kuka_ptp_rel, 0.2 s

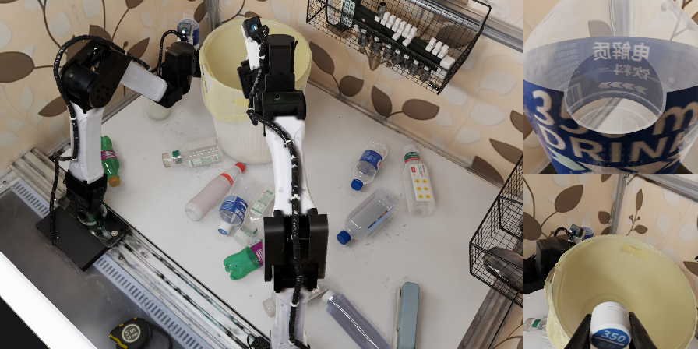R joints 42 107 111 -27 -12 -12, 388 99 372, 52 76 -37, 84 -52 11, 29. L joints 5 111 54 40 -33 -4, 495 435 149, 76 60 -24, 60 -79 -9, 58. Camera -203 -398 1065, 45 36 -82, 63 -77 0

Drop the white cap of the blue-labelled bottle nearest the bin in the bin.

R: PTP_REL {A1 0.08, A2 1.17, A3 0.58, A4 1.65, A5 0.93, A6 0.59}
R: GRIP(0.0)
L: PTP_REL {A1 0.72, A2 4.69, A3 3.26, A4 2.13, A5 -0.71, A6 -0.02}
L: GRIP(18.6)
